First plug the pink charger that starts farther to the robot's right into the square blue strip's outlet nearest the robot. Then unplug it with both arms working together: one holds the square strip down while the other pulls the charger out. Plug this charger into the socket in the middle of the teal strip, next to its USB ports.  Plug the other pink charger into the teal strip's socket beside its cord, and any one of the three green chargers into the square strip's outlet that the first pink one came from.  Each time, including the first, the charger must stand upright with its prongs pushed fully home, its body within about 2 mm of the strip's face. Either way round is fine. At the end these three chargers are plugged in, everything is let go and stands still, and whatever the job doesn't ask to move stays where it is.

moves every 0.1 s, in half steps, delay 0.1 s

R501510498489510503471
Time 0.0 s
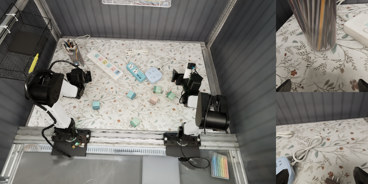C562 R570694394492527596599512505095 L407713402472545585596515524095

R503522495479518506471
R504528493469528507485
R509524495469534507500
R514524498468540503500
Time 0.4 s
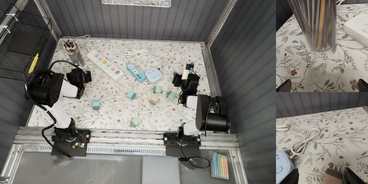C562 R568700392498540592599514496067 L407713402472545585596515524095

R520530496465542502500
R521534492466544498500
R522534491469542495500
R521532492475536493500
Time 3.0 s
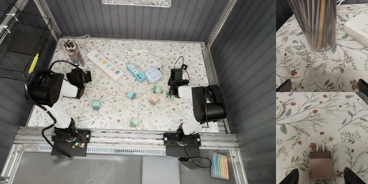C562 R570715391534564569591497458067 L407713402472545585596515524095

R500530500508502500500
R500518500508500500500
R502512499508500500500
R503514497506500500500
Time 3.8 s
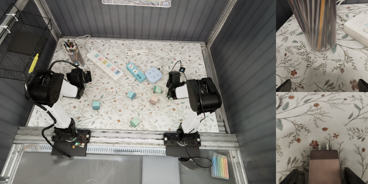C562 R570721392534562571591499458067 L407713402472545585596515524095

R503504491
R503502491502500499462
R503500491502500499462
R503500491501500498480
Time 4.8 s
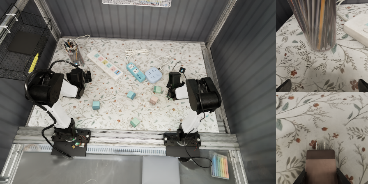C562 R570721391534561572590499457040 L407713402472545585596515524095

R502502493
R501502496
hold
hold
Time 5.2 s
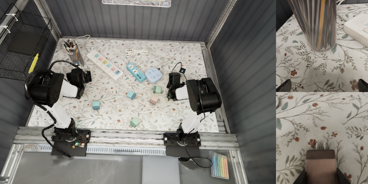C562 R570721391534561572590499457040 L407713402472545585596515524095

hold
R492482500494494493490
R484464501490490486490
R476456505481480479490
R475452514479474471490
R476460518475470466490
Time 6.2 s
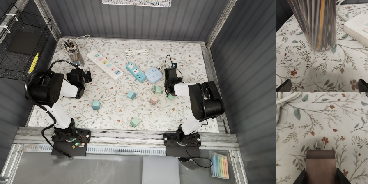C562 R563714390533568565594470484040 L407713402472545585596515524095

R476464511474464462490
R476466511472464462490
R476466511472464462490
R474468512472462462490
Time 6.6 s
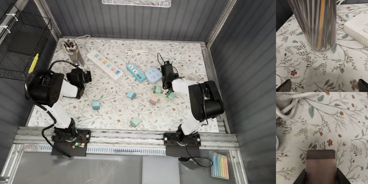C562 R559710391533571562589454506040 L407713402472545585596515524095

R476476509471462461490
R477482507470462461490
R477486507470462461490
R476488505468462462490
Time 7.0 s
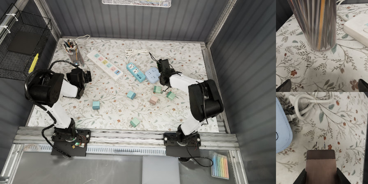C562 R554706392533574559575442532040 L407713402472545585596515524095

R476488505468462462490
R475488507470462461490
R477488507470460461490
R478488504468460462490
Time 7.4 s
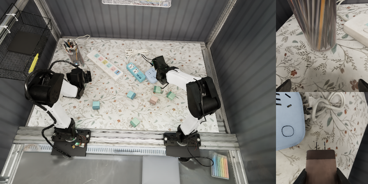C562 R550705393534576556559437550040 L407713402472545585596515524095

R478488504468460462490
R476488505468460462490
R478490504468460462490
R480492502468460462490
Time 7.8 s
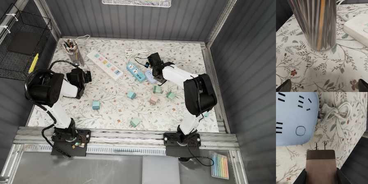C562 R545702394535578552537437568040 L407713402472545585596515524095

R482492501468458462490
R482492501466458462490
R480492502466458462490
R480492502466458462490
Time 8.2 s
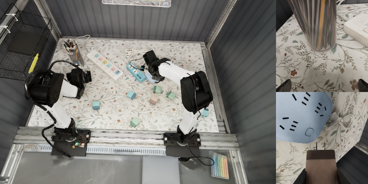C562 R542701395537579549513444582040 L407713402472545585596515524095

R481494499466458462490
R483496499466458462490
R485496498466458462490
R485498498466456462490
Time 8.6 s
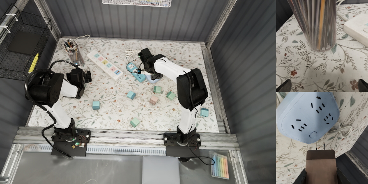C562 R537699395538580546489455588040 L407713402472545585596515524095

R485498498463456461490
R487498498463456461490
R487500498463458461490
R496502493472468469490
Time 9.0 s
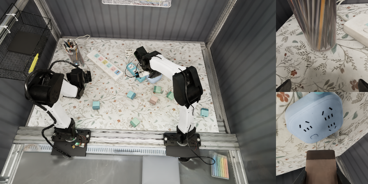C562 R533699396541581543463472588040 L407713402472545585596515524095

R496502493472468469490
R496502495469464467490
R493506498467462466490
R493512498467462466490
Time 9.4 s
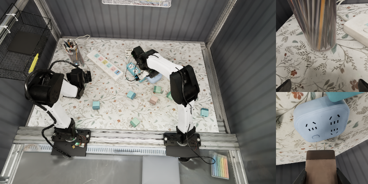C562 R531698397542581542449483584040 L407713402472545585596515524095

R498512494472470471490
R504508493479480477490
R507502494487488483490
R507500496490492486490
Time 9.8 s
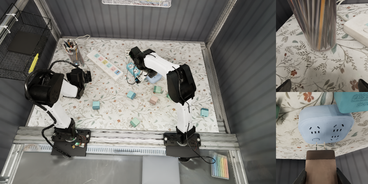C562 R531700396544581540439494579040 L407713402472545585596515524095

R505500496492494488490
R505502496492496488490
R505502496493498492490
R505504496494498493490
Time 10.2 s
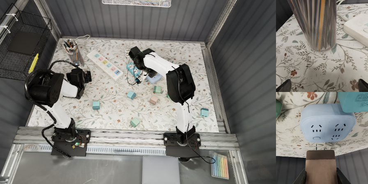C562 R531700397546580539438498578040 L407713402472545585596515524095

R505502496
hold
hold
hold
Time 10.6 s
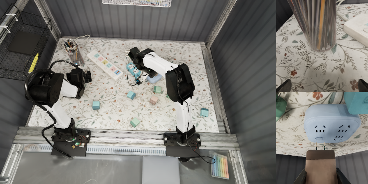C562 R531700396547580538437501578040 L407713402472545585596515524095

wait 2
R501508502
R503512503
R503518503
R503518503
R502524499
R503528497
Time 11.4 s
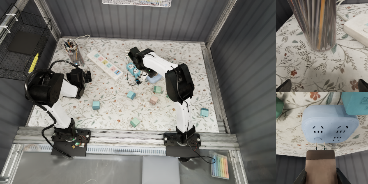C562 R531700397547580538437500577040 L407713402472545585596515524095

R503530497
R503524497
R503518497
R505514496
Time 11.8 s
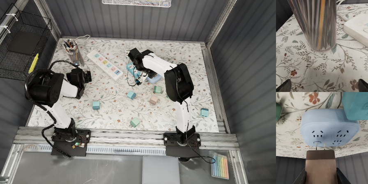C562 R531702397547580538437500577040 L407713402472545585596515524095

R505514494
R505514494
R505510496
R502504499
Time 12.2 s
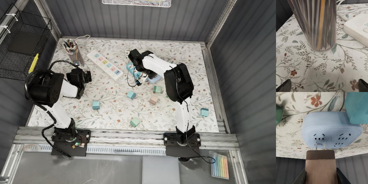C562 R531704396547580538437501577040 L407713402472545585596515524095

hold
hold
hold
hold
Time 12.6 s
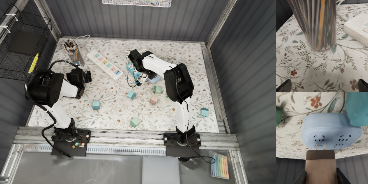C562 R531705396547580538437501577040 L407713402472545585596515524095

R504498499
R506500500
R504500501
R502500501
R499500502
R498502501
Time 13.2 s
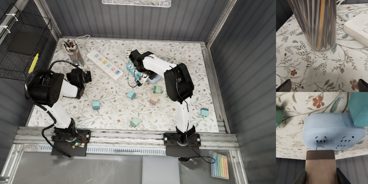C562 R532705396547580538437501577040 L407713402472545585596515524095

R498504501
R500506500
R498508501
R498510501
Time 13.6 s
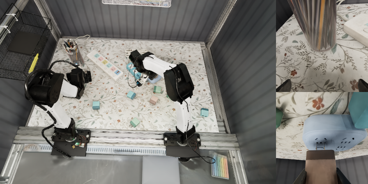C562 R532706396547580538437501577040 L407713402472545585596515524095

R498508501
R500506500
R500504500
hold
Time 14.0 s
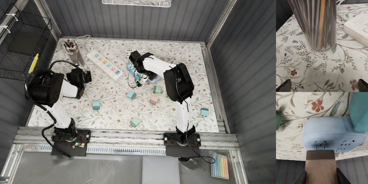C562 R532707396547580538437500577040 L407713402472545585596515524095

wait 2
R500512500
R499524498
R500534494494500502490
R497536489490500503490
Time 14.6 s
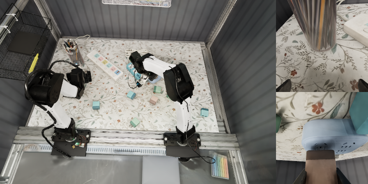C562 R532708396547579538437500577040 L407713402472545585596515524095

R497540484486500502490
R496546480484500503490
R496546480484500503490
R497546482484500503490
R496554478482498503490
R494562473478498504490
R493568469476498505490
R494574464473498506490
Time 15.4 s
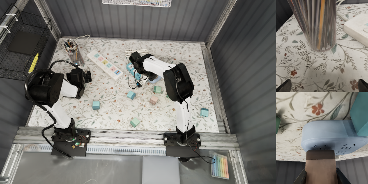C562 R532709396547580538436500577040 L407713402472545585596515524095

R494572466473500506490
R494562466475500506490
R498542478482500503490
R499522490492500500490
R501508496496500501490
R501496504502502499490
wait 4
R501498502500502500522
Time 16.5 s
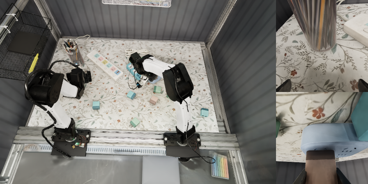C562 R532710396547580538436501577040 L407713402472545585596515524095

R501498502500500500522
R501498502500500500516
hold
hold
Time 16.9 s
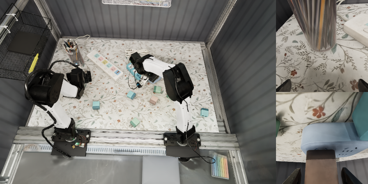C562 R532710396547580538437501577060 L407713402472545585596515524095

hold
R493482496
R489464491
R483444486497502505500
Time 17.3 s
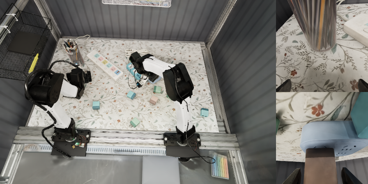C562 R532708397547580538437501577060 L407713402472545585596515524095

R484432482496506507500
R486442481489514520500
R490456482482522530500
R497476482478528538500
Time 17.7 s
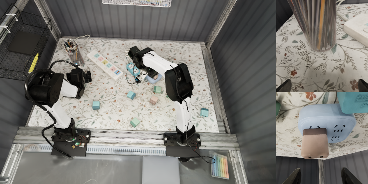C562 R529697397544582536441497580060 L407713402472545585596515524095

R503492482475532541500
R505508482473532543500
R499510482474530545500
R491506484477530549460 L521482492498504501469
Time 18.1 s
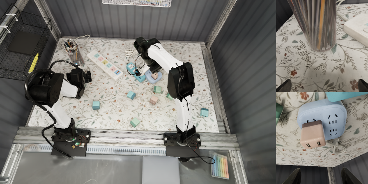C562 R533695399533592522456494590060 L407713402472545585596515524095

R488502489480530552460 L543464483498508499469
R484504490483528549460 L568456477496518499483
R483506491484526544479 L575458473493522498500
R479506492485522540493 L572480470487522500500
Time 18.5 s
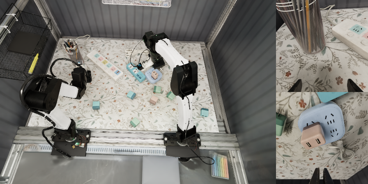C562 R535694399517598513472492596000 L417706400480544588598514515065

R477504494487520539500 L574494469483522499500
R480502496487520539500 L582494473485524498500
R480502498487522539500 L587486478487524498500
R480500498490516530500 L562480490493516498500
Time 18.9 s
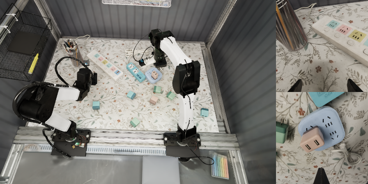C562 R536695400503600507485494599000 L432705395493551586599516499065

R478502496488516531500 L563478494493516498500
R478500496489516533500 L567480493493518496500
R479500500488520537500 L584476489493522496500
R483498499490516530500 L567476493496518495500
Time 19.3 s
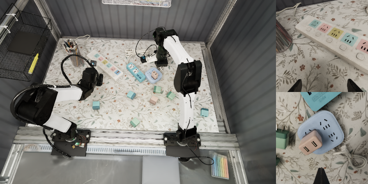C562 R537695401493600503494496600000 L443704394502554584598515488065

R481498499491516532500 L565476495494516495500
R477498499489516534500 L570478496494518495500
R477498501489518539500 L586474495493522496500
R479498500489516533500 L570482496495518497500
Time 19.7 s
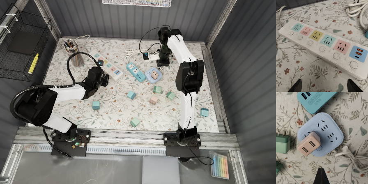C562 R537695402484599501502499600000 L452701393510556582597514479065

R478498502489516533500 L565492495491516498500
R473496502489516534500 L569498494489518499500
R476496503487518539500 L590492494489522499500
R479494500489516533500 L570490496493518498500
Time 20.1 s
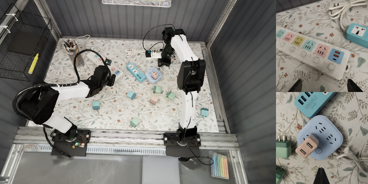C562 R538696403474597499510504599000 L464700392519559579594513468065

R478496502489516533500 L568492496491518498500
R475494501488516535500 L572494495489518499500
R473494502487520539500 L589492498489522499500
R477494501489516534500 L572492495493518498500
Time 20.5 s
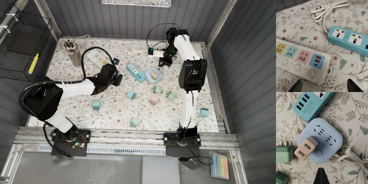C562 R539697404464593497519511598000 L477699392528561574590511457065

R478494502489516534500 L568494496492518500500
R473496502488516535500 L572496497490520501500
R474500504485518540500 L592492500490524501500
R476500503487516533500 L570492496492520500500
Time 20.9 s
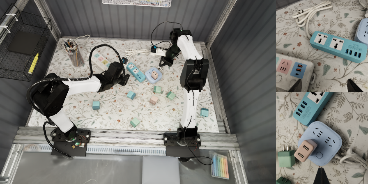C562 R539698404456589496524517596000 L487699392534564569586508450065

R478498502488516535500 L567496494492520502500
R476496503486518538500 L572500495490522503500
R475498506485520540500 L592500500490526503500
R476500503488516535500 L570498498492522502500
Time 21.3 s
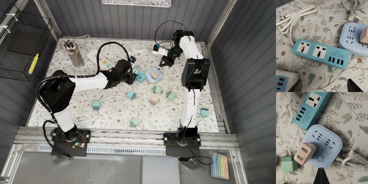C562 R540699406446584495531526591000 L500698393541566563580506441065

R476502503486516536500 L570498496492522502500
R476500503484518538500 L572500497490524503500
R476504503483520541500 L590500500490528503500
R478508504481522541500 L592502500490530503500
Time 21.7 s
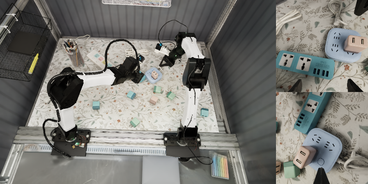C562 R540700406438579495535533588000 L510698394546568557575504434065

R476506503481520541500 L578506495489528503500
R475502506482518539500 L563508494491526505500
R474500504484516536500 L550508493491522505500
R475496501488512531500 L533506492493516504500
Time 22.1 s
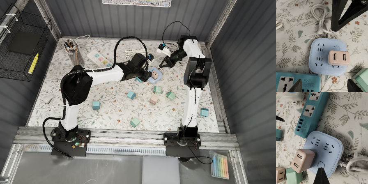C562 R540703407430571495539544581000 L520699395552570549567502426065

R477496501490510528500 L529506491495514504500
R477500499491510526500 L527508492495512504500
R479504498489510526500 L528508496496512501500
R479506500488508524500 L528508496496512501500
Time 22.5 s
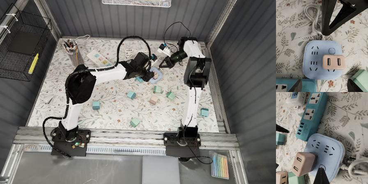C562 R539704407427568494539549578000 L524701396553572545564501423065

R482502501490508524500 L526506496496512501500
R482502501490508524500 L526504496498510501500
R480496504493508525500 L527502498498510501500
R480492504494508523500 L520502496498508501500
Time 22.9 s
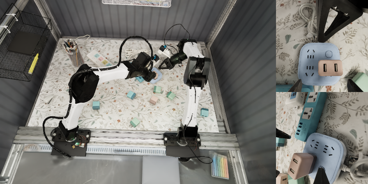C562 R539707407425565493540554575000 L526702396554572543562500421065

R482490501496506520500 L517498495498508501500
R482488501498506520500 L510498493498506501500
R482486501499504519500 L511496495
R482486501499504519500 L511496495
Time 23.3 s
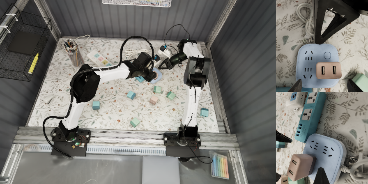C562 R539707408423564494540555573000 L527703396555573542561500421065

R485488500499504517500 L511496495
R487490500500502513500 L509496495
R492490500500502508500 L505498496
R494492502
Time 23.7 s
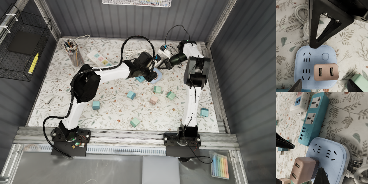C562 R537706408419559494537558572000 L529702395555573540559500419065

R498496501
hold
hold
hold
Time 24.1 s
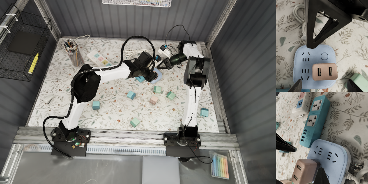C562 R537706408419558495537559572000 L528702395555573540559499419065

hold
R494516500 L511512507501496498500
R488530502 L518524511501492498500
R488530502 L518524511501492498500
R487530504 L519524513503492495500
R485530505 L515514516505492494500
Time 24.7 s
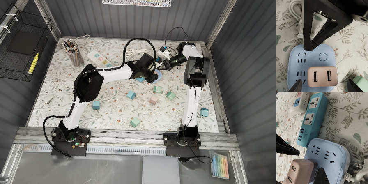C562 R537709408419558496538558572000 L530708395554575538559499419065

R482534501 L516508520506492492500
R484526501 L514502519506494492500
R487526500 L511496516506494492500
R491528498497498497500 L508490512505494494500
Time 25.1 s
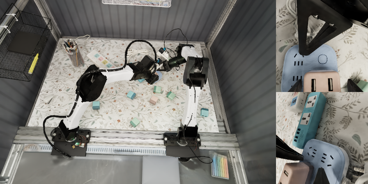C562 R536712408419558496538558572000 L532711396554574539560499420065

R495530497497498497500 L505488511505494494500
R494528495497496497500 L505488511505494494500
R496530493494496495500 L505490509503496495500
R498532492494496493500 L504492507503496497500
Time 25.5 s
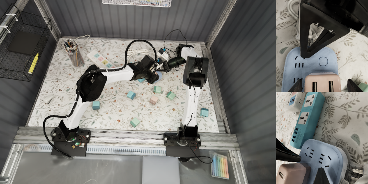C562 R536714408419558496538558572000 L532710397555573541561499421065

R498530494496496493500 L502496506
R498524494496496493500 L501496504501498498464
R498520494498496492500 L501498502501500498464
R498520494498496492500 L500500500500500500480
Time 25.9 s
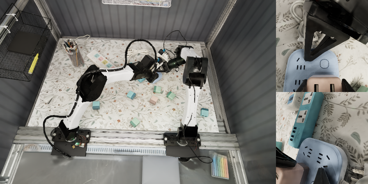C562 R536715408419558495538559571000 L532709398555572542562499421039

R498520494498496492500 L499502498500500500490
R498520494498496492500 L499500498500500500490
R499518496498496494500 L499500498500500500490
R499518496498498494500
